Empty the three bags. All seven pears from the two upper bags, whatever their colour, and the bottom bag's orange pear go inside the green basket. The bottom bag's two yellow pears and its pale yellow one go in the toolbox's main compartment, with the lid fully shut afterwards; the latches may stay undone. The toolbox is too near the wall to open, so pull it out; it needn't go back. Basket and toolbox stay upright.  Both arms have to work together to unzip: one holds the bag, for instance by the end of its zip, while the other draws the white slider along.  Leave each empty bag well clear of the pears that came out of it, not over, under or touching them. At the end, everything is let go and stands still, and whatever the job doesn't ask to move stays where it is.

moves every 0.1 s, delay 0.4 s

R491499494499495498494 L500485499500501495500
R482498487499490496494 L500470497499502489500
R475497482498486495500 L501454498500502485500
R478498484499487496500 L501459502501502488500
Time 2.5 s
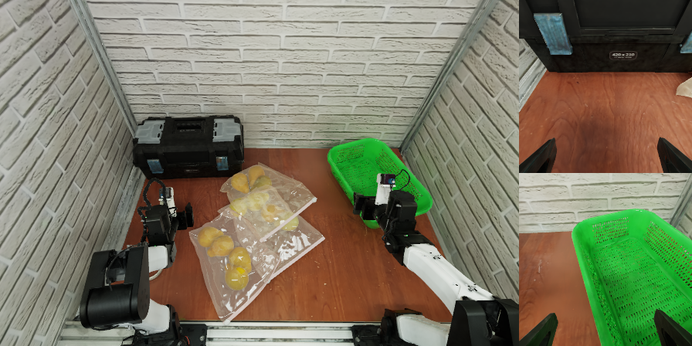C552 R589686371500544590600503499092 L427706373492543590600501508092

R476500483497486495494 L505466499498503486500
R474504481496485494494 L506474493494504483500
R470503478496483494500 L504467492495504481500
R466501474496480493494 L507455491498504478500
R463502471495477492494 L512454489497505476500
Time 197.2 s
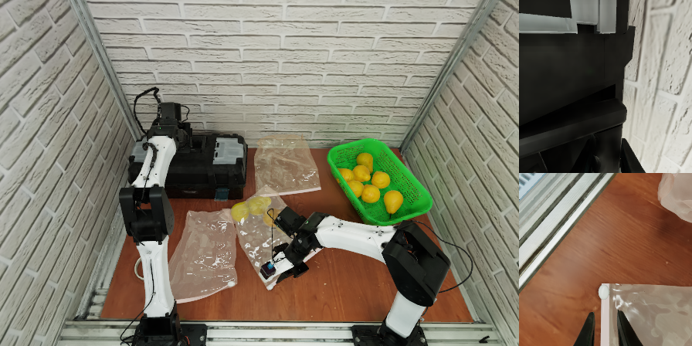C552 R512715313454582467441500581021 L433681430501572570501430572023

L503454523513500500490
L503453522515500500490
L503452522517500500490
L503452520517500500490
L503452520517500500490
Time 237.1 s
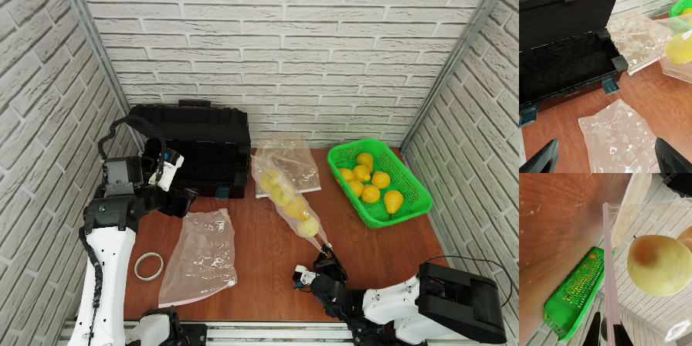C552 R552704335507519598448417520010 L448653352533565568590500457087

hold
hold
hold
hold
hold
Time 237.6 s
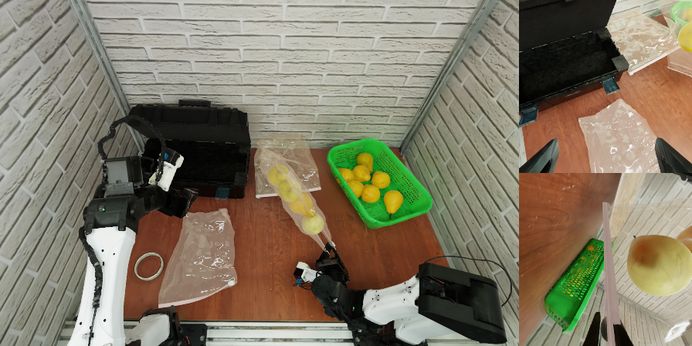C552 R554702335511515598452414519010 L447653352533565568590500457087

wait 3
R498497501500498498490
R498494501500497497490
R498491501501496496491
R498489502502496496491
R499489502502495495491
R500489502502495494491
R501489501502495494491
R500487502502495495491
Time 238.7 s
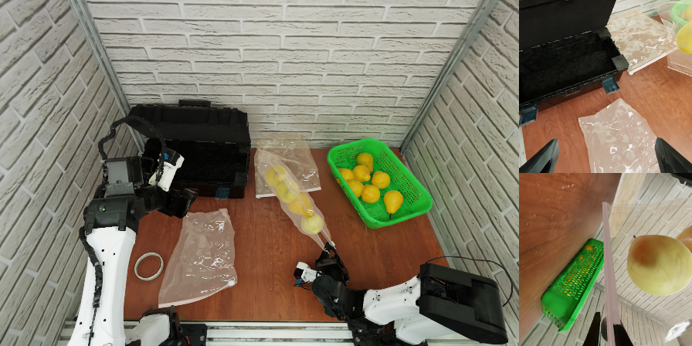C552 R554700335510515598449416518010 L447653352533566568590500457087

R501491502502497497491
R501494502501498498491
R502498501
R502500501
R502500501
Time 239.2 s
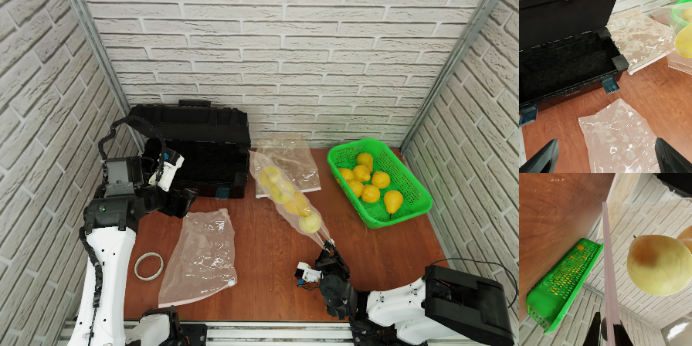C552 R553697335506512599443419513010 L447653352533566568590500457087

R502500501
R502500501
hold
hold
hold
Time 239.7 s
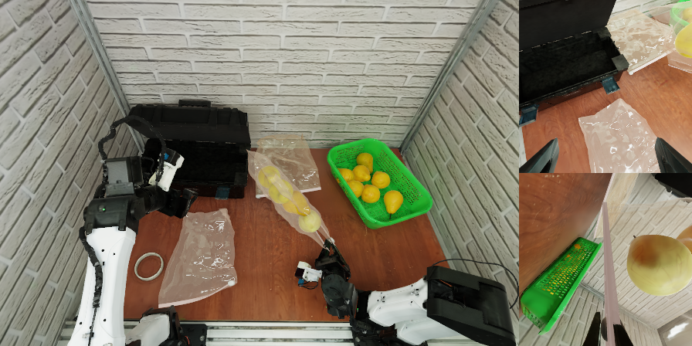C552 R553696336506511599442419512010 L447653352533566568590500457087

hold
hold
hold
R492505499
R484510498
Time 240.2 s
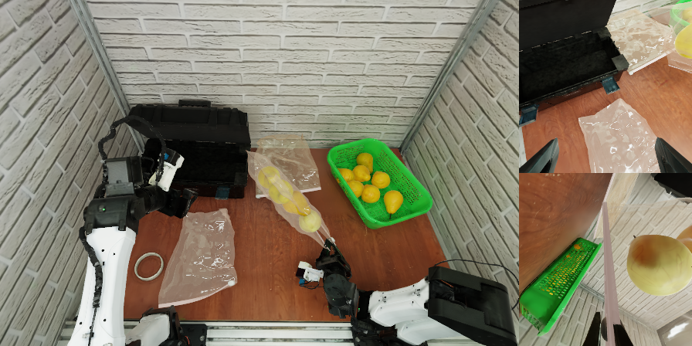C552 R553696336505511599442419512010 L447653352533566568590500457087

R497502502
R513487507
R526475511502501505491
R508492503
R481515494498497495491
R463530488496496492491
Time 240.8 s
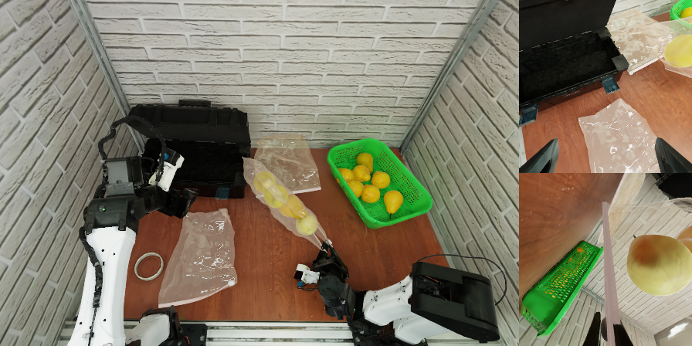C552 R552698336505512599440421512010 L447653352533566568590500457087

R486510496498499497491
R513482506503503506491
R530472512503504507491
R510492503
R482515494498498495491
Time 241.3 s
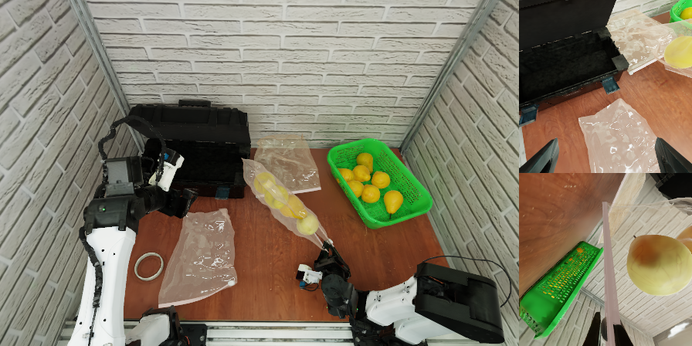C552 R551700336502513599437423512010 L447653352533566568590500457087

R464529488496497493491
R484511496499499497491
R507485504503503506491
R521477508503505507491
R521482507502503504491
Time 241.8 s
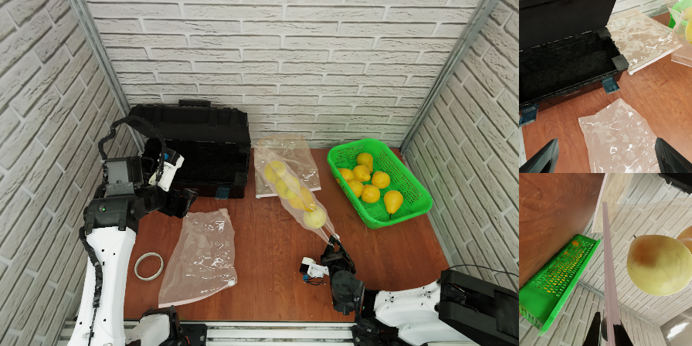C552 R554696337504511599441420512010 L447653352533566568590500457087

R514494505
R503506501497498494491
R494511498497497493491
R490512497497497495491
R489511496498498496491
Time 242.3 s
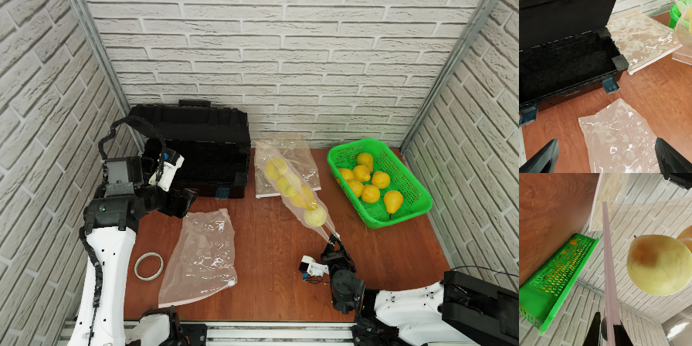C552 R557691338506509599447416511010 L447653352533566568590500457087

R489507496
R489504497
R491501498
R493498499501502503491
R494495500502502504491
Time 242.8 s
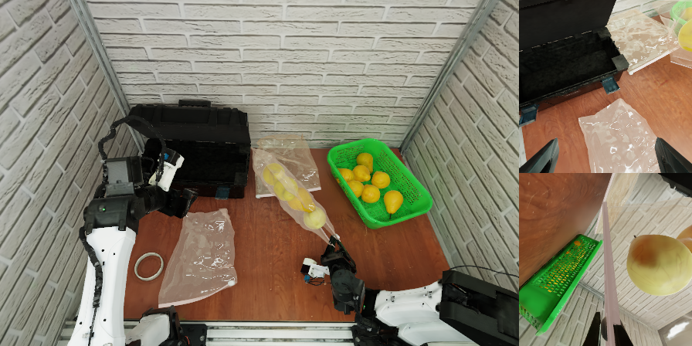C552 R556695338505511599441420512010 L447653352533566568590500457087

R495494500502502504491
R496496500501502503491
R496496500501502503491
R496496500501502503491
R497498500
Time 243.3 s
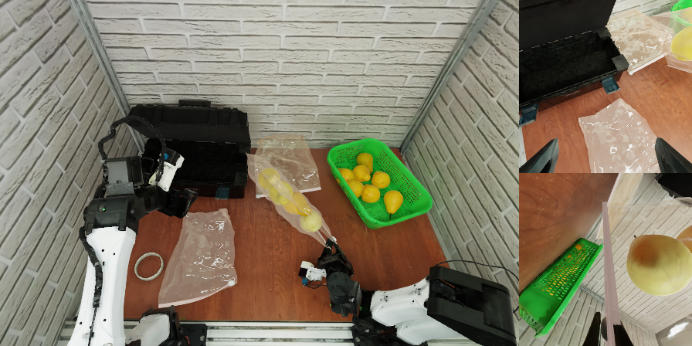C552 R554697337504512599440421512010 L447653352533566568590500457087

hold
R501502499
hold
hold
hold
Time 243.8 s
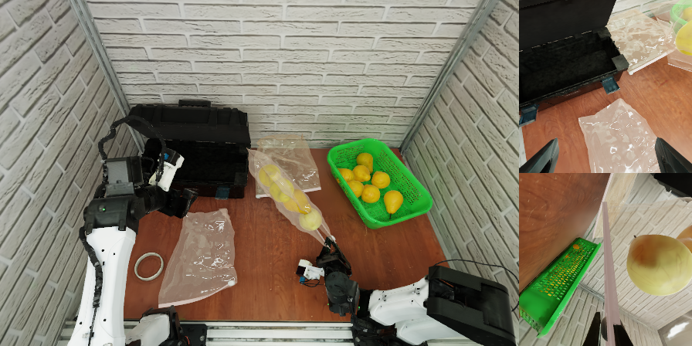C552 R553695337505511599443419512010 L447653352533566568590500457087

hold
hold
hold
hold
R496498507498495506491
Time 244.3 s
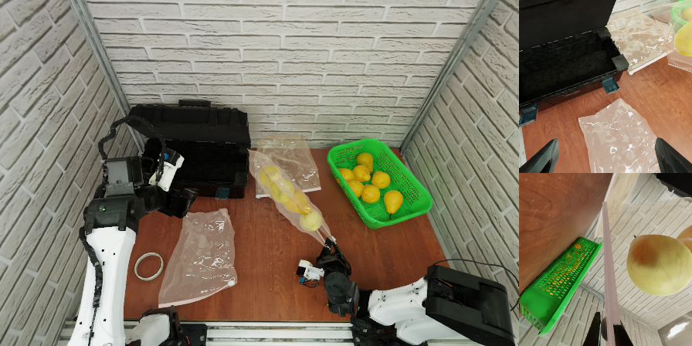C552 R553696337506511599442419512010 L447653352533566568590500457087

R494497513497490513491
R490496519495485518491
R487497520494482520491
R483501518493477519491 L508506499503506497500
R479503516493475518491 L515513497506513494500
R478504514493473517491 L522517495509519492490
R477504512493471516491 L525511495513522491490
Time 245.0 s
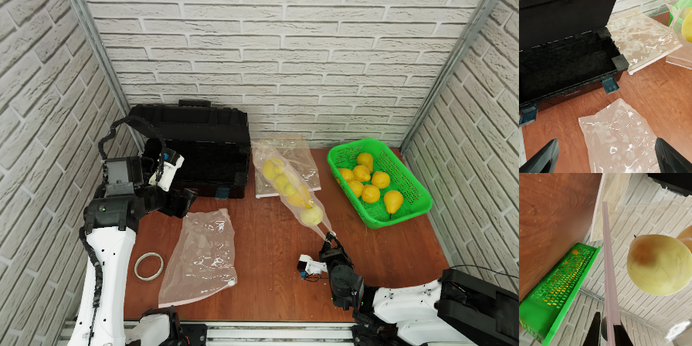C552 R554694341499513599452413511010 L447653352533566568590500457087

R478503511494469515491 L528504497516524491487
R478502509495467514491 L529502497517524490492
R476501508497465512491 L529502497518525490489
R475495507499463512491 L528503496518525490492
R474491505502462512491 L528502495518525490489
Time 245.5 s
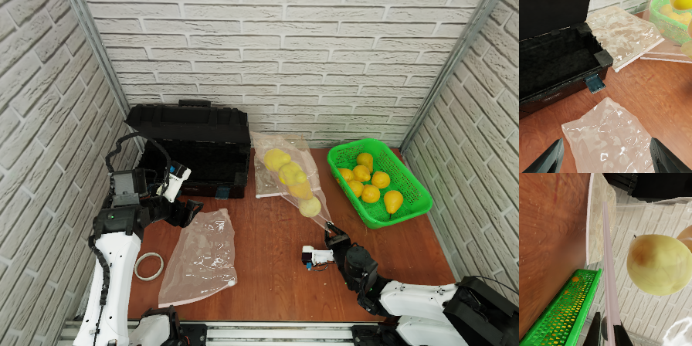C552 R553695350477519595468406511010 L453663350548561563582493444076

R476488503504462511491 L527503496518525490492
R477491499506461509491 L527506495517525489489
R479493496507461508491 L528507494517525489492
R481496493509462507491 L528508493517525489489
R483498490510462506491 L529508493517525489492
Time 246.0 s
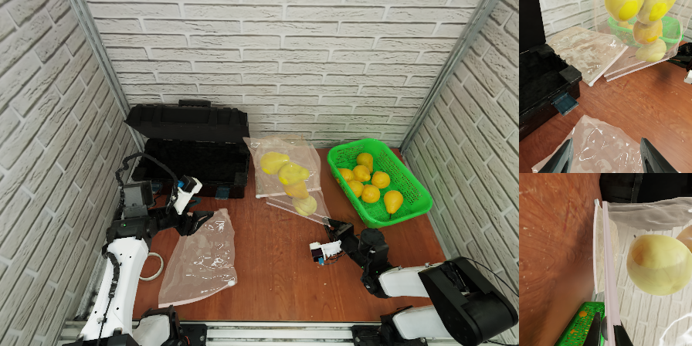C552 R552701357447524582477404514010 L462670348571546554563494423058

R486500488510464505491 L526513494517524489490
R489500487510467504491 L523515494516522490494
R491501485508472503491 L518512495514519491500
R494502484505479502491 L515508496513516492494
R496503484503486501491 L512506496512513493494
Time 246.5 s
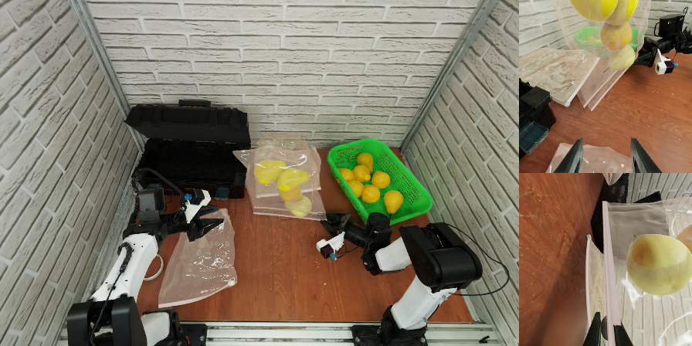C552 R548702361420516557484401505010 L472679347588530537539498408040

R499504486501491501491 L510506495510511494500
R500506489500493500491 L508505495508509495500
R501506491500495500490 L507503495506508496500
R501507492499496500490 L506504495505507496500
R501506493499497500491 L506504495503507496500
